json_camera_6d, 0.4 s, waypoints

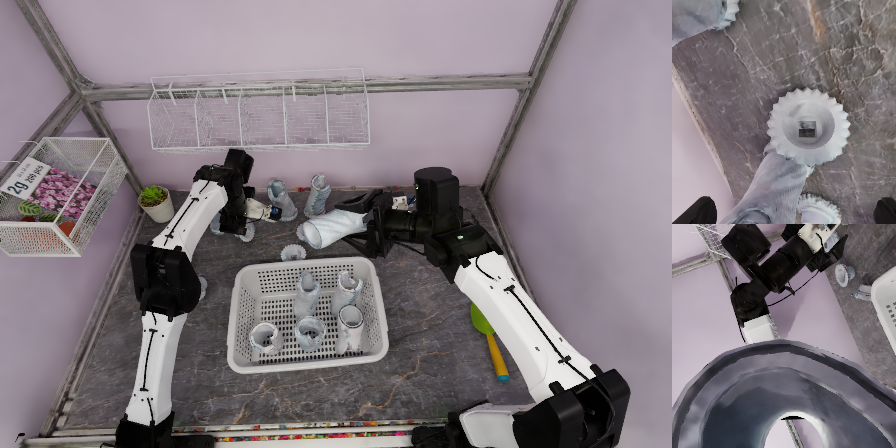R 16 -5 678, -88 -8 47, 15 89 44, 58. L -266 -21 1006, -12 29 95, -13 94 -31, 81. Camera 876, -1 -64 -77
{"right": {"position": [0.016, -0.005, 0.678], "rotation": [0.447, -0.457, 0.769, 0.152, 0.886, 0.438], "gripper": 0.058}, "left": {"position": [-0.266, -0.021, 1.006], "rotation": [0.985, 0.155, 0.072, -0.126, 0.943, -0.307], "gripper": 0.081}}

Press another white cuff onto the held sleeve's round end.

{"right": {"position": [0.016, -0.005, 0.678], "rotation": [0.449, -0.457, 0.768, 0.151, 0.886, 0.438], "gripper": 0.017}, "left": {"position": [-0.273, -0.010, 1.014], "rotation": [0.982, 0.167, 0.086, -0.126, 0.927, -0.354], "gripper": 0.080}}
